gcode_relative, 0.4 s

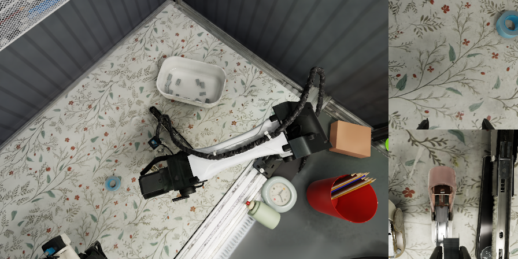R 232 -37 75, 31 -13 -94, -10 -99 10, 11. L 245 295 129, 48 -10 -87, -21 -98 0, 47. Camera 139 -8 760, 18 -21 -96, -76 -65 0

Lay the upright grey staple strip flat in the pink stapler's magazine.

T1 G91 G1 X-2.6 Y2.3 Z-16.5 A0.1 B-0.1 C0.4 S8.8
T2 G91 G1 X0.0 Y0.0 Z0.0 A0.0 B0.0 C0.0 S47.5
